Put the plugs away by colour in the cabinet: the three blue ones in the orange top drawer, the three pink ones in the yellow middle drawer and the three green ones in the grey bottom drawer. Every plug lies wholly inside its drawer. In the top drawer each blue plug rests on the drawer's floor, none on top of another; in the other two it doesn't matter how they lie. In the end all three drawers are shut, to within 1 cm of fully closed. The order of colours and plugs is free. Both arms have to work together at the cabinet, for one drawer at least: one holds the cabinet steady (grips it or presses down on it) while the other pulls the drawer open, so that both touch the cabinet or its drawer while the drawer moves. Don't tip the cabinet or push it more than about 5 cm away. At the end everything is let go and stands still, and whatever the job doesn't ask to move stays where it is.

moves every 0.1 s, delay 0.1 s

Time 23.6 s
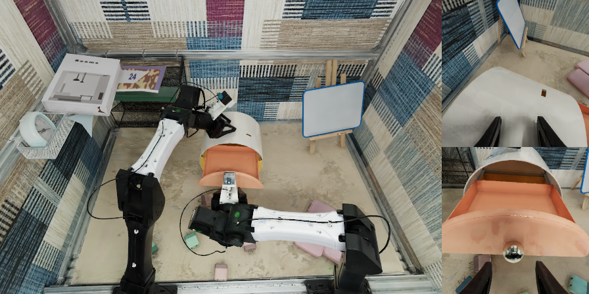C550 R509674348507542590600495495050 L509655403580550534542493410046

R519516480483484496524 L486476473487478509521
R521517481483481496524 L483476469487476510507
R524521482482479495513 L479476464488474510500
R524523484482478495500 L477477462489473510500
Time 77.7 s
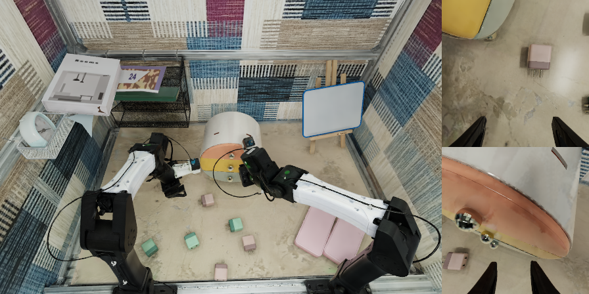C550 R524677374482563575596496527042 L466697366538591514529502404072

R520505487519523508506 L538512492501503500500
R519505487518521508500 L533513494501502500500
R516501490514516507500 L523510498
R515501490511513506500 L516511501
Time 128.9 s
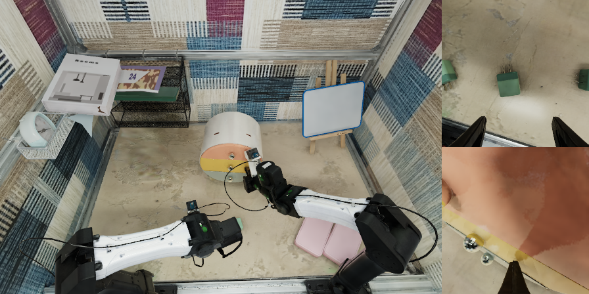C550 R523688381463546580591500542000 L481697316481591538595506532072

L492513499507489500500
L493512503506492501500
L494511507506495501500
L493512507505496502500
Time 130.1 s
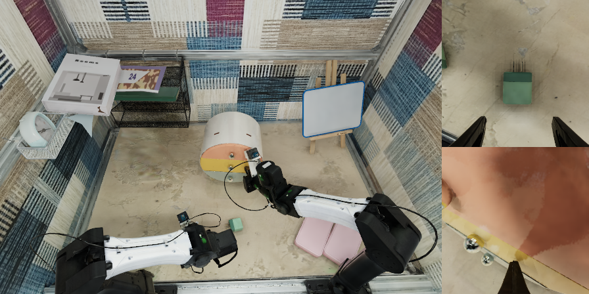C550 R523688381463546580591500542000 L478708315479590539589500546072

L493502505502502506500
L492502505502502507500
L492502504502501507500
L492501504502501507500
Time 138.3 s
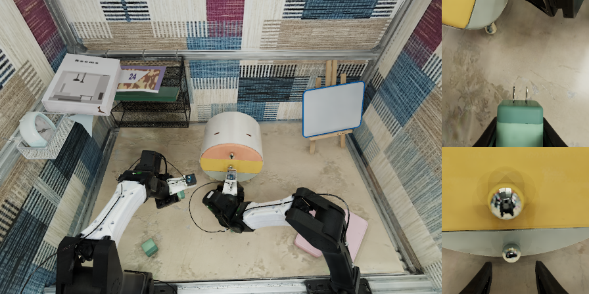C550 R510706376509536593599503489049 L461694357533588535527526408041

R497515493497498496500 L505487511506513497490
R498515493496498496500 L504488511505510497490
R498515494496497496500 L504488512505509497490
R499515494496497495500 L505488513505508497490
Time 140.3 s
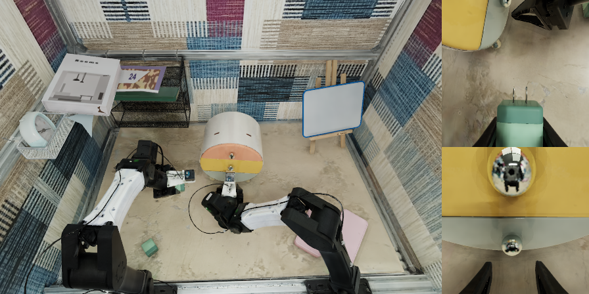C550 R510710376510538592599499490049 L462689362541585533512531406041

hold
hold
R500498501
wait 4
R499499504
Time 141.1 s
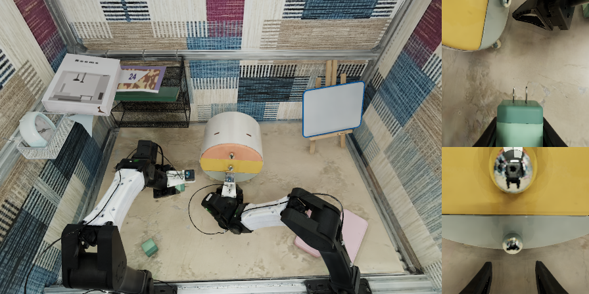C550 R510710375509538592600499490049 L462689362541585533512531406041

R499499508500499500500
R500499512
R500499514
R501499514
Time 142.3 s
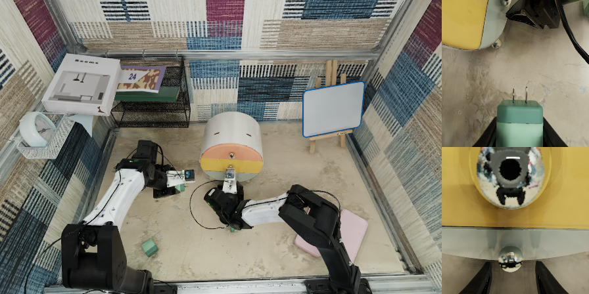C550 R511711380509539592600498491049 L462689362540585533512531406041

R497494507
R497493507
R497495506
R499497503
hold
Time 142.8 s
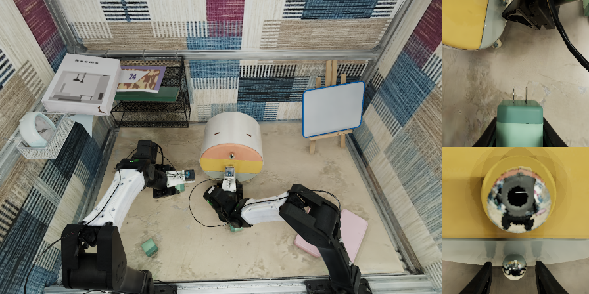C550 R510710382509538592600499491049 L462689362540585533512531406041

hold
hold
R500501500500500500467
R500501500500500500467
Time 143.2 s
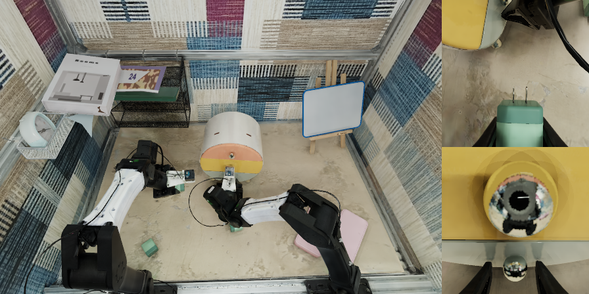C550 R510710381509538592600499491042 L462689362540585533512531406041

R500501500500500500481
R500501500500500500494
R500501500500500500494
R500501500500500500494
R500501500500500500504
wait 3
R501501494
R502501489500501499500
R504500481
R508500474500503498500
R508500462500503498500
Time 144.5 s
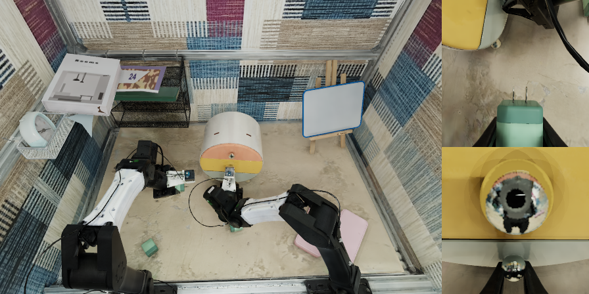C550 R510710381509538592600499490023 L462689362540585533512531406041

R509501454500503498500
R508500450499503498500
R508500452499502498500
R509499462499502498500
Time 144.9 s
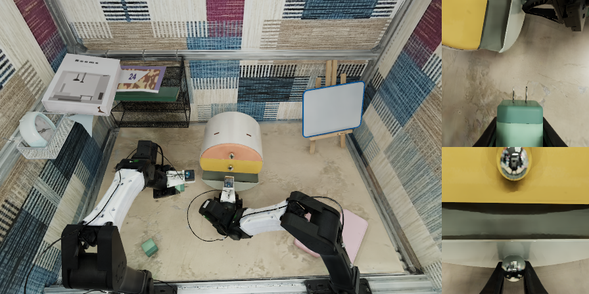C550 R509710369510536593599499489023 L462689362540585533512531406041

R508499468
R507498472
R506497474499500499500
R506496477
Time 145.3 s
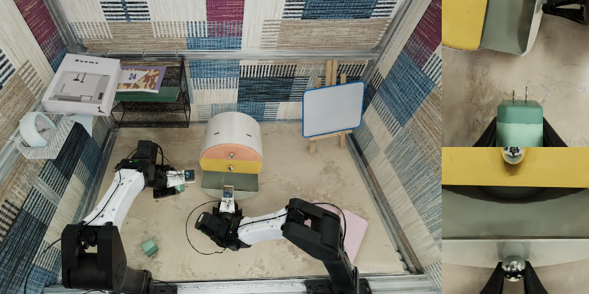C550 R509710361511536593599499489023 L462689362540585533512531406041

R505496481
R503496483
R502495484498499500500
R501495485
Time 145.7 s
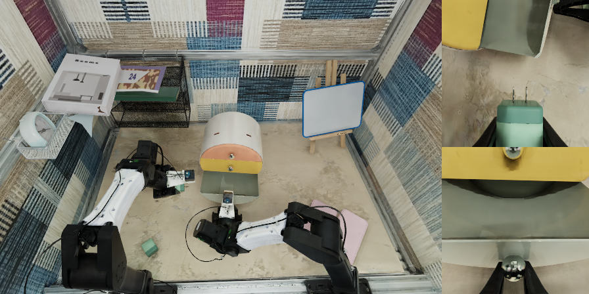C550 R508710357511535593599499489023 L462689362540585533512531406041

R500497487
R499498488
R500498490
R500498491
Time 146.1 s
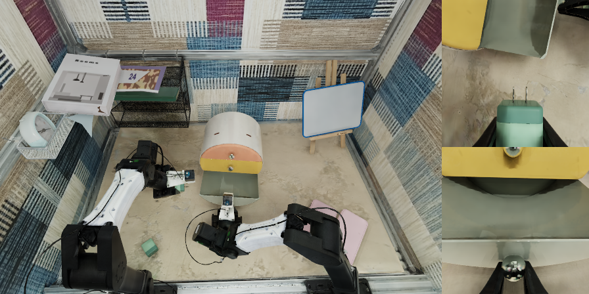C550 R508710355511536593599499489023 L462689362540585533512531406041

R500498492
R500498492
R500498492
R500498492
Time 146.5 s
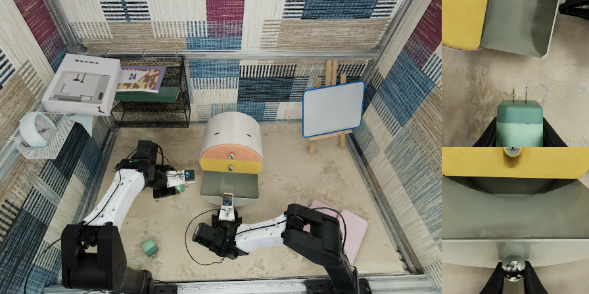C550 R508710354511536593599499489023 L462689362540585533512531406041

R500499494
R500498496
R500498498
hold
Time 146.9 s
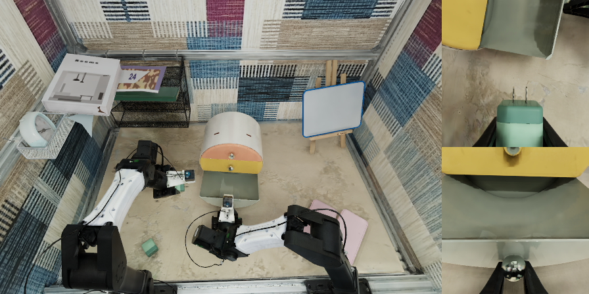C550 R508710353510536593599499489023 L462689362540585533512531406041

hold
hold
hold
hold
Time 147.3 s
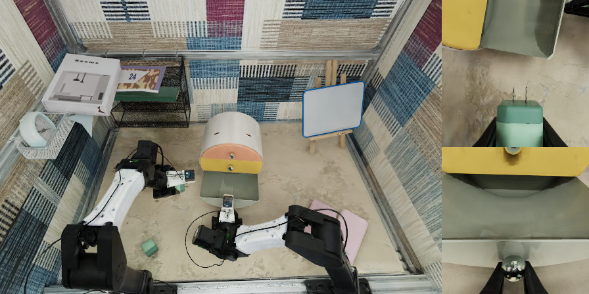C550 R508710353510537592599499490023 L462689362540585533512531406041

hold
hold
R500499500500500500527
R500499500500500500527
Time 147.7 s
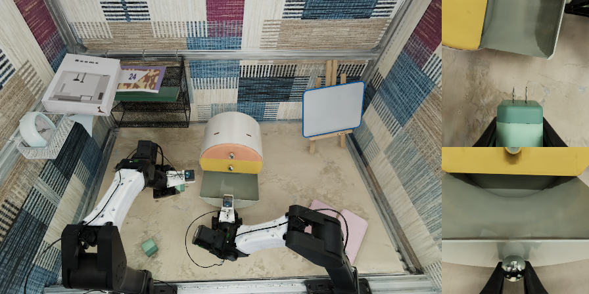C550 R508710353509538592600499490032 L462689362540585533512531406041

R501498501501500500518
R502496502
R502495502503501500500
R503496502503501500500
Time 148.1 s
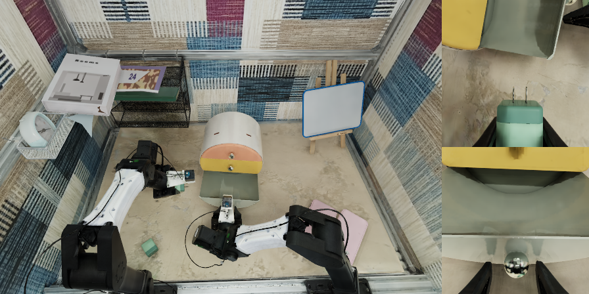C550 R508710352508540591600499491050 L462689362540585533512531406041

R503497502503502500500
R503497502503502500500 L507498499499499500490
R502497502 L513497498
R503499495500501498500 L525494498498498502490
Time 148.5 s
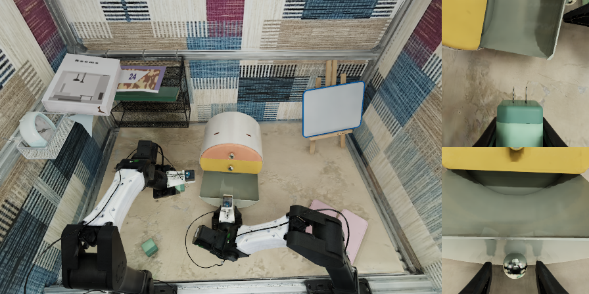C550 R508710352509539592600499491050 L462689362540585533511531406041

R504501489499501497500 L533491499499497503490
R502504479493497494500 L538489506501496502490
R498504472488494492500 L539487515504494501490
R497503477488494494500 L527488519505493500490
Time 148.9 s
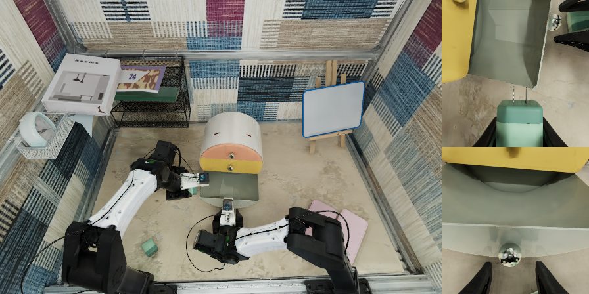C550 R509711348509540591599492493050 L476688359539587530507529405041

R496499478486493493524 L529495522505493499490
R497498478485492491524 L533501522504494499490
R496498478485491490513 L534502522504494499490
R496495477483488489500 L538502526504496498490
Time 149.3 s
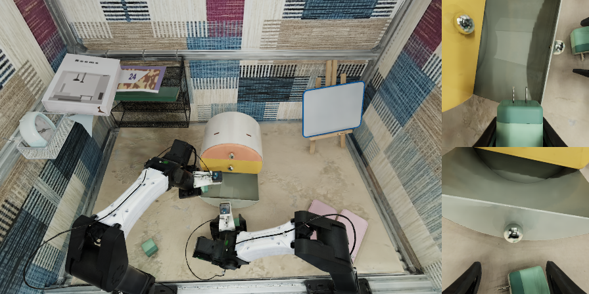C550 R509709343507547588599486500073 L484688361539587531508530405041

R497494476481486488500 L538502532505496497490
R498495480483488490500 L531500531505497496490
R497493482482485490500 L526505531505497496490
R497493482480482490500 L523508530505498497490
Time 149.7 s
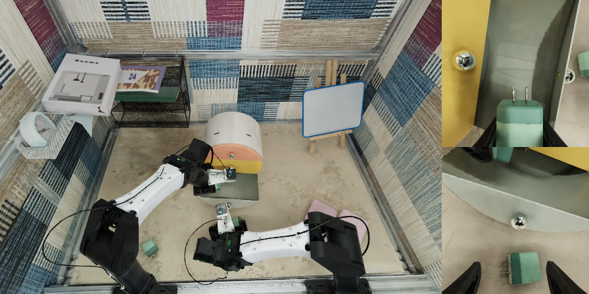C550 R508706337502558582597479513073 L494691365540586531508531405041

R498490485479479490500 L520514529504498497490
R500488489479478491500 L517520525504498497490
R505491492480477491500 L513523521503498498490
R509496495481477491500 L512526519503498498490
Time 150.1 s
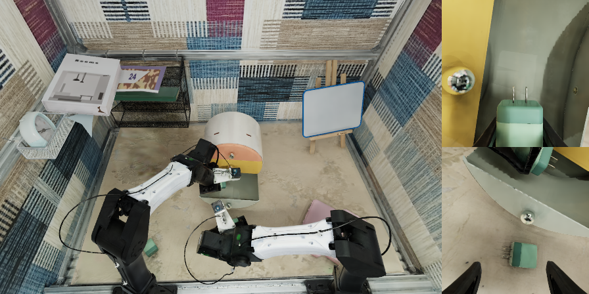C550 R507701334492570571591476533073 L498697370540586532509531405041

R511501494481475491500 L510531515501498499490
R511505492481473491500 L509533511
R509507490482471492500 L507523510
R506506487483469494500 L506512509
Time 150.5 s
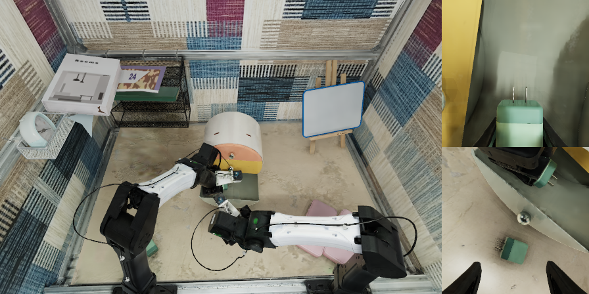C550 R511697335484579559581477553073 L500705372540586531509530405041

R505506487483468497500 L505505510
R505506488484467499500 L505504509
R505507490485466500500 L504505507
R503507489486466502500 L503505506
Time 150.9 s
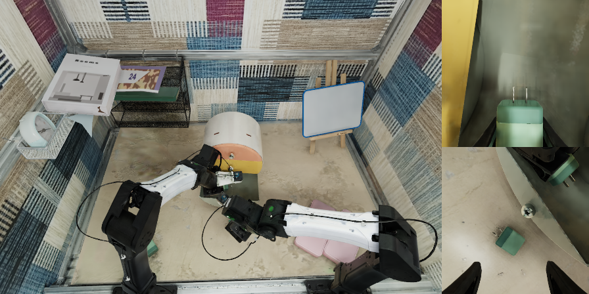C550 R516698335475587543564482574073 L501706373541585533509532406041

R499509488488465505500 L502505505
R497510488489464507500 L501504503
R495513486490466507500 L501502502
R492513486492469508500
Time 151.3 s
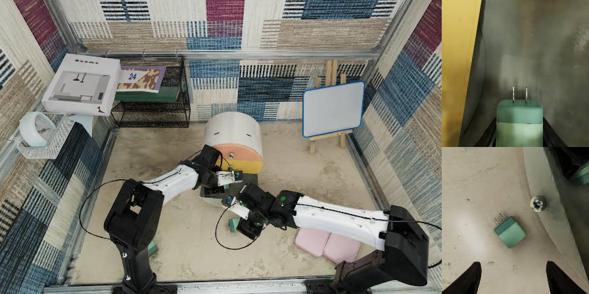C550 R520701335466591524539490592074 L501707374541585534511532406041

R490511486493475507500
R491509486494480507500
R491507487494484506500
R493509486494486505500
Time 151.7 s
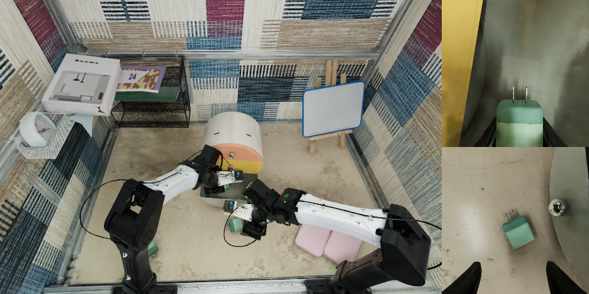C550 R520704333460590515523493597074 L502707375541585534511533406041

R495509488494488504500
R495509487493489504500
R495508487493489504500
R494507489493491504500
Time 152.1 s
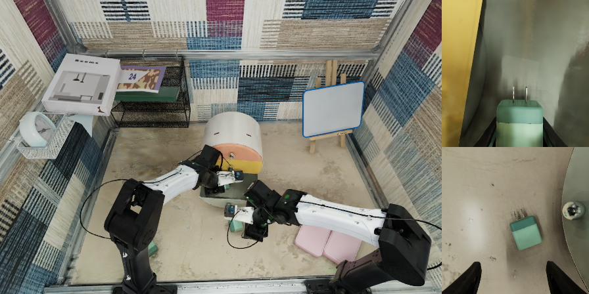C550 R520706332458590511514495599074 L502707375541585534511532406041

R494506490494493503500
R494505491494495503500
R494505492494496503500
R495505492493497503500
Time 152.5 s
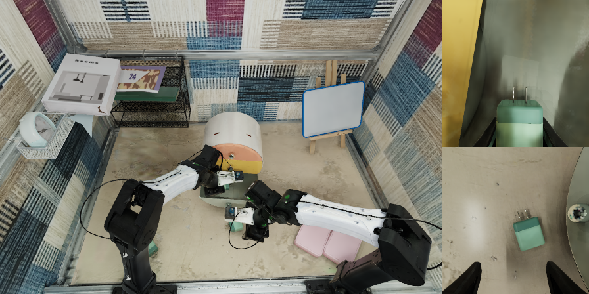C550 R520706331457590509510495599074 L502707375541585534511532406041

R495505492493497503500
R496505493494498502500
R497505494495498501500
R498502496497499501500
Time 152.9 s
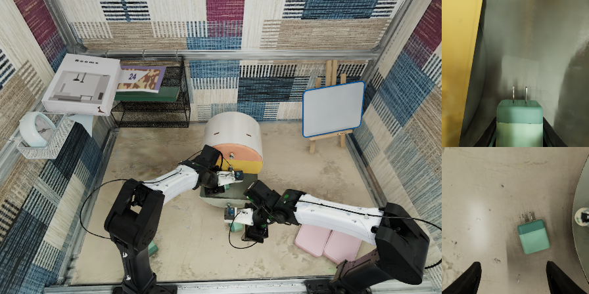C550 R519707330456589505508499600074 L502707375541585534511532406041

R499500498
hold
hold
hold
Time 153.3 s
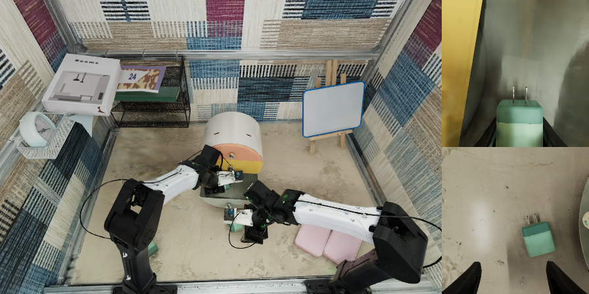C550 R519707329455589502507501600074 L502707375541585534511532406041

R502499502500500499490 L500500500499500501514
R503498503500500499490 L500500500499500501513
R504496506500499499494 L500500500499500500510
R503494506 L500498501
